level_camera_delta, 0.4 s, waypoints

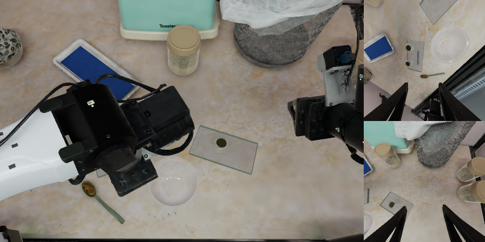R 260 505 280, -12 72 69, 99 0 16, 71. L -81 526 174, -4 97 24, 48 23 -85, 57. Camera 695, 2 90 43, 100 -3 0

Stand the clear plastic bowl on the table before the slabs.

done
